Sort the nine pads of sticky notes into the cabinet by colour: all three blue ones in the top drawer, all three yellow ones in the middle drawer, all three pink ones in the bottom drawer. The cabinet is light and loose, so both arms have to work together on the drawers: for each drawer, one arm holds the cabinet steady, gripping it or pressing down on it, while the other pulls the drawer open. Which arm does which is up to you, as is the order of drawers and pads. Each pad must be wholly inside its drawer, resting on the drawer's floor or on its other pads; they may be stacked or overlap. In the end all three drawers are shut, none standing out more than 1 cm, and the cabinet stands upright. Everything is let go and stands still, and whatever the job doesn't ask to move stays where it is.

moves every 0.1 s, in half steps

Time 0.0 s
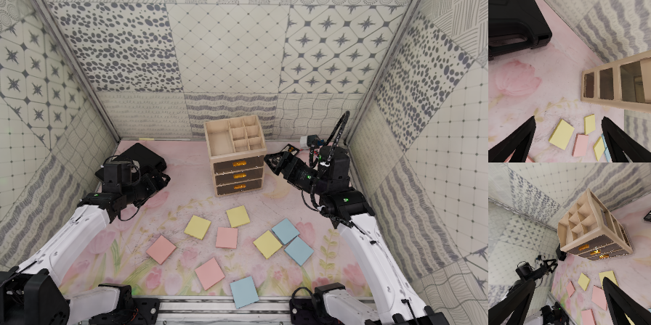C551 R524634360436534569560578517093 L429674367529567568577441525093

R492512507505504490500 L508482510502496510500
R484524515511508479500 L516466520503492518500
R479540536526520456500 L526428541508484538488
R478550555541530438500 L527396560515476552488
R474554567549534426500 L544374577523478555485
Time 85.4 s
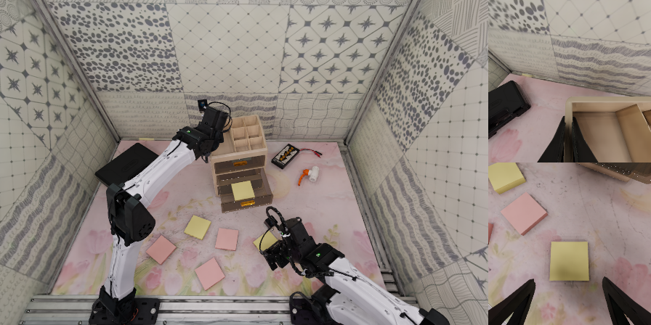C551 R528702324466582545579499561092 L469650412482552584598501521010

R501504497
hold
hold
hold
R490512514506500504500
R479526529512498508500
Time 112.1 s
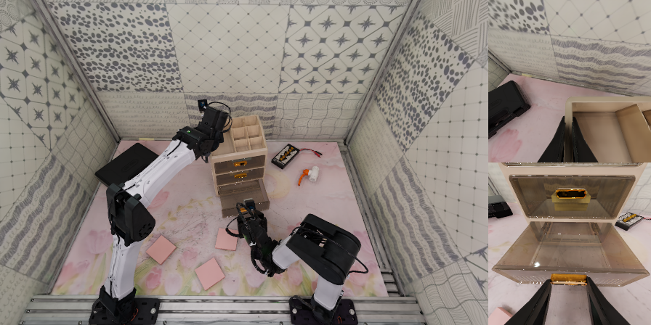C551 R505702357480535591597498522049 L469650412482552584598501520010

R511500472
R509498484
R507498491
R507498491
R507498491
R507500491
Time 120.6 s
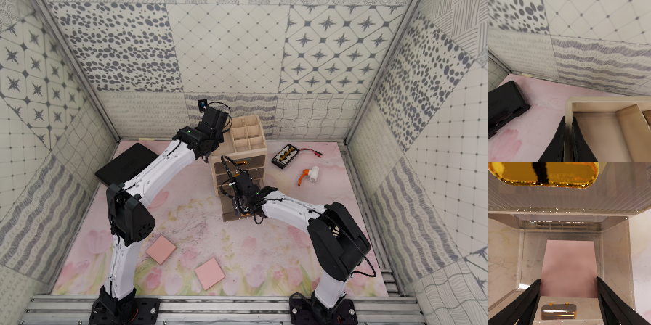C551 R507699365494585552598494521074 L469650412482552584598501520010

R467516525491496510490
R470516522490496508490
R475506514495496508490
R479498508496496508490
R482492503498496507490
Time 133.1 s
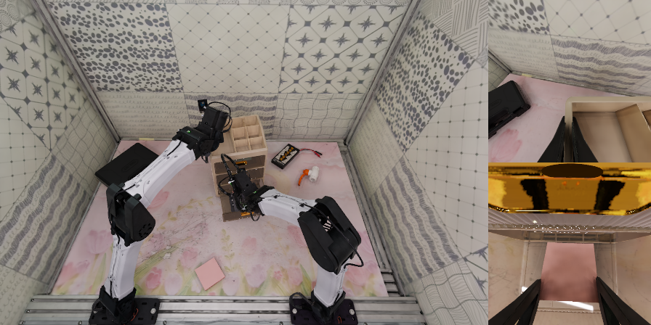C551 R503703370489583554597499523074 L469650412482552584598501520010

R498494501
R498494501
R498494501
R498494501
R498494501
R501494502
R501494502503500501520
R500494500503500501520
R500486496503500501519
R502480493
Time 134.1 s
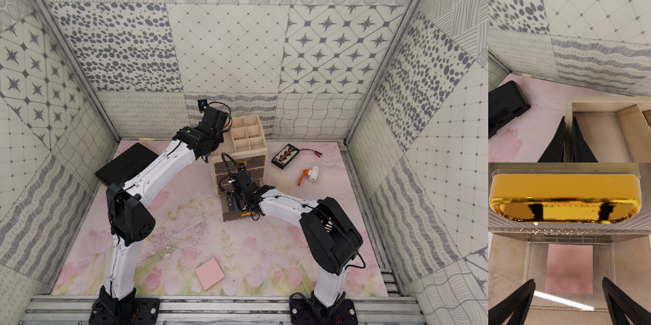C551 R502701371488582555597500523093 L469650412482552584598501520010

R505476485
R511474479496502495500
R515470471493502494500
R516468464493502492500
R514464446493504492500
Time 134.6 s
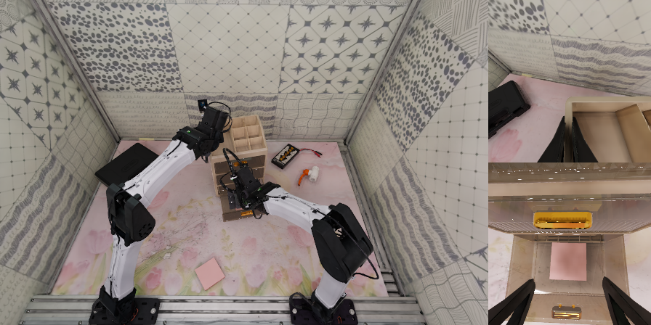C551 R504692368487582555598501521093 L469650412482552584598501520010

R509458433493506492500
R482460406496502495500
R460462387499496498500
R446492367501492497500
R446524356501490497500
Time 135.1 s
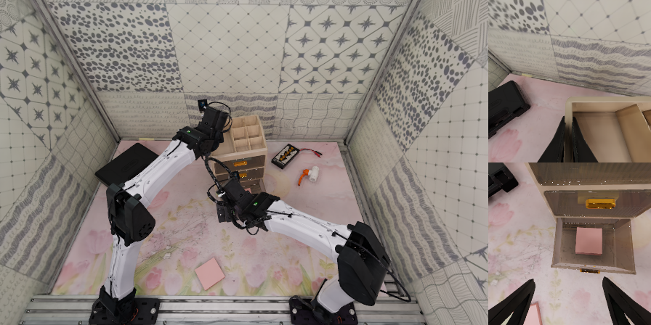C551 R493681348479580556596505528093 L469650412482552584598501520010

R461568352497490493500
R471592355496490491500
R469592360499486492500
R461584363502482493500
R458574371504478494500
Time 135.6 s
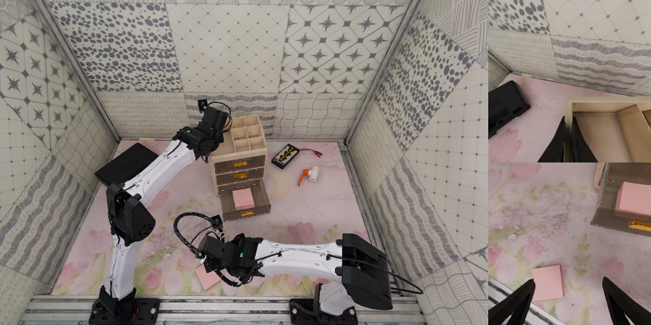C551 R482693316472582550589504544093 L469650412482552584598501520010

R459574379505476490500
R475566411504482488500
R487554437504488488500
R501538474505496490500
R508530493507500491500
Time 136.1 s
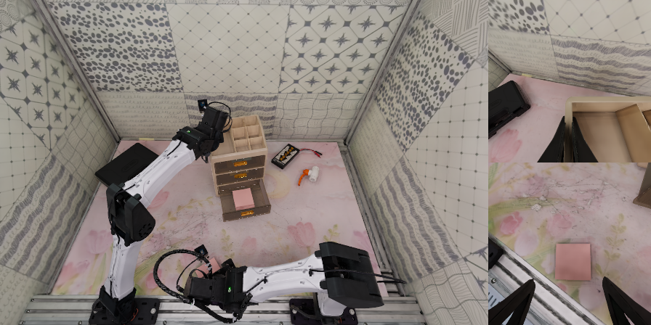C551 R475700299466583545583503556093 L469650412482552584598501520010

R511526502507502491500
R514526503507502491500
R515526501507500489500
R515528501505500490500
R515526501505500490500
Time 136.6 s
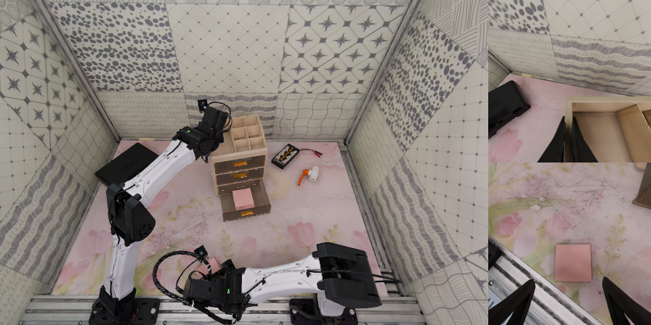C551 R475701299467582547583502555093 L469650412482552584598501520010

R513520501503500490500
R509510501
R504504500
R504502500
R504502499
R504502499
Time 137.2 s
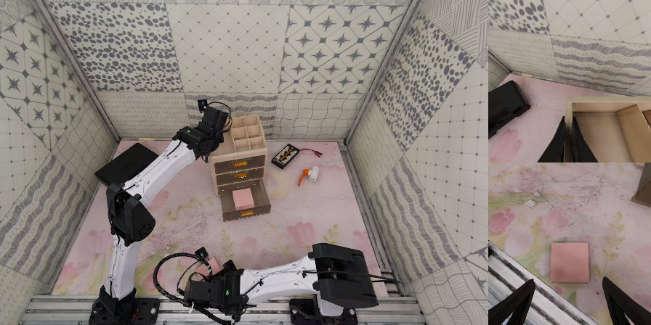C551 R476703300470582548583499555093 L469650412482552584598501520010

hold
hold
hold
hold
hold
R490518502500498504500
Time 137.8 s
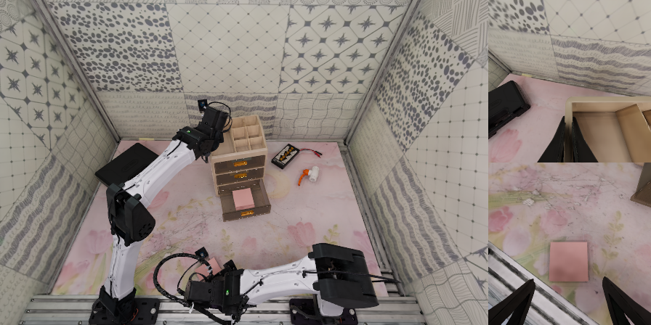C551 R477703299470583548583498555093 L469650412482552584598501520010

R481538505499496509500
R484556508500496506500
R486560514499498503500
R485540512
R483524511498500505500
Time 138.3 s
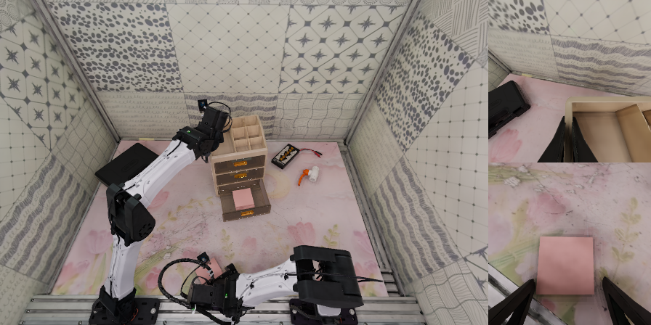C551 R478714300472583548583496556093 L469650412482552584598501520010

R486508508498500507500
R485502506498498507500
R489500504
R493500505
R493500505
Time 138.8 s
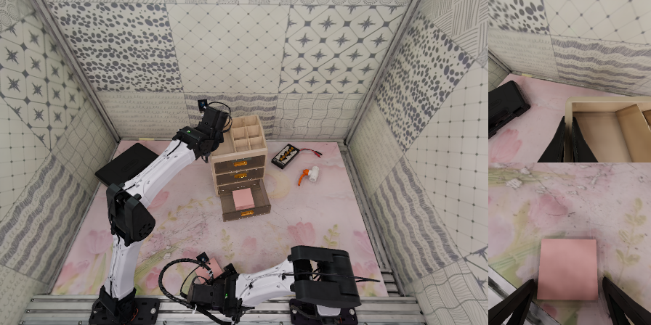C551 R476714300470582548582497556093 L469650412482552584598501520010

R493500505
R494498502
R496500500
hold
hold
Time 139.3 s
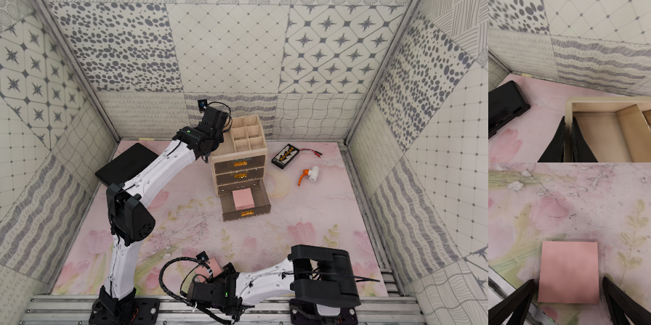C551 R476714301469582547582498557093 L469650412482552584598501520010

hold
hold
hold
R500498500499502498460
R500498500499502498460
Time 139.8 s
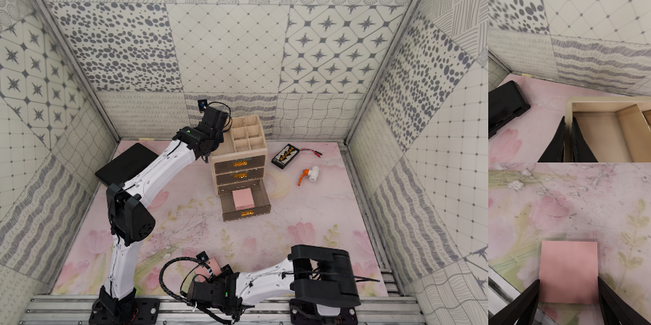C551 R476714301469582547582499557075 L469650412482552584598501520010

R500498500500500500460
R500498500500500500460
R500498500500500500460
R500498500500500500460
R501472502
